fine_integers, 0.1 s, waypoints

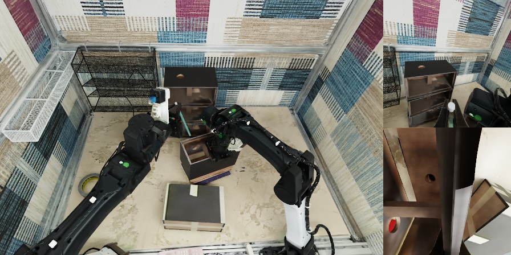R 319 -49 165, 0 12 -99, -95 -30 -3, 9. L 350 85 421, 87 -49 -1, -48 -86 17, 4. Camera -118 92 888, 64 -7 -77, -7 -100 3
31851,-4902,16461,-24564,17968,1124,904,35034,8488,42102,19215,-3357,18181,387

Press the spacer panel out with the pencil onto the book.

31801,-8466,16644,-24593,17971,1159,0,35416,12876,44173,19661,-6351,16615,0
